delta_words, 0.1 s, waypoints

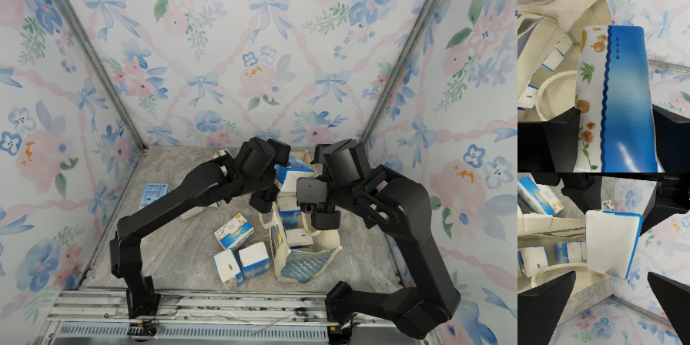R 141 448 339, -23 67 71, 1 -73 69, 86. L 76 480 388, 65 52 56, 25 -84 48, 51. Camera 867, 1 77 63, 100 -1 0

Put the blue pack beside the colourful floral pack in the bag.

R up 8 near 4 tipaway 1 close 1 L right 8 up 2 tipnear 4 ccw 1 tipright 5 close 41
